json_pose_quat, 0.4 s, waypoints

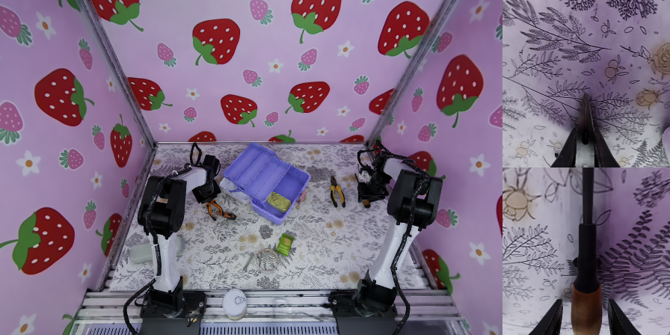R 392 -441 17, 0 0 -100, 0 -100 0, 44. L 406 243 15, 19 11 -98, 51 -86 0, 17. Camera -124 53 877, 63 0 -78, -1 -100 0
{"right": {"position": [0.392, -0.441, 0.017], "rotation": [0.002, 1.000, 0.002, 0.000], "gripper": 0.044}, "left": {"position": [0.406, 0.243, 0.015], "rotation": [0.030, -0.958, -0.265, -0.108], "gripper": 0.017}}

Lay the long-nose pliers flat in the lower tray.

{"right": {"position": [0.393, -0.441, 0.017], "rotation": [-0.001, 1.000, 0.004, -0.003], "gripper": 0.045}, "left": {"position": [0.402, 0.245, 0.031], "rotation": [0.028, -0.959, -0.262, -0.104], "gripper": 0.001}}
